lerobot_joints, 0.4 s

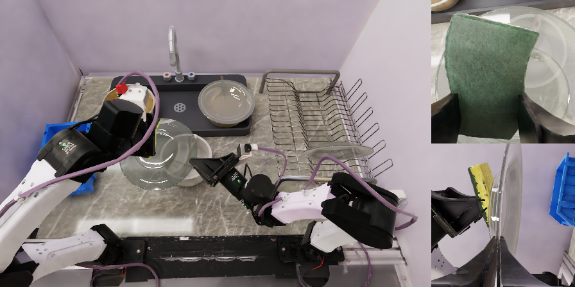R joints 61 87 21 75 16 87, 200 41 239, 69 70 19, 14 13 -98, 4. L joints -40 63 77 -60 -24 -23, 236 179 294, 76 -10 -64, -12 -99 0, 53. Camera -121 9 860, 51 -3 -86, -2 -100 2
{"right_j1.pos": 61.4, "right_j2.pos": 87.2, "right_j3.pos": 21.4, "right_j4.pos": 75.2, "right_j5.pos": 15.9, "right_j6.pos": 87.2, "right_grip.pos": 5, "left_j1.pos": -39.9, "left_j2.pos": 62.9, "left_j3.pos": 77.1, "left_j4.pos": -60.5, "left_j5.pos": -24.0, "left_j6.pos": -22.9, "left_grip.pos": 63}

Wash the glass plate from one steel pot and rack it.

{"right_j1.pos": 61.6, "right_j2.pos": 87.1, "right_j3.pos": 21.5, "right_j4.pos": 75.6, "right_j5.pos": 16.1, "right_j6.pos": 87.3, "right_grip.pos": 0, "left_j1.pos": -41.3, "left_j2.pos": 63.5, "left_j3.pos": 76.3, "left_j4.pos": -60.3, "left_j5.pos": -24.0, "left_j6.pos": -23.0, "left_grip.pos": 36}
